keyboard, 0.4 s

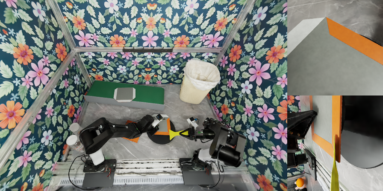R 263 784 313, -87 45 18, 46 89 -1, 7. L 112 809 386, 68 60 42, 53 1 -85, 0. Camera 898, 1 77 64, 100 -1 0

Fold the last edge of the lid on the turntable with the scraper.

R> d9 r26 s4 i3 e1 j6 x7
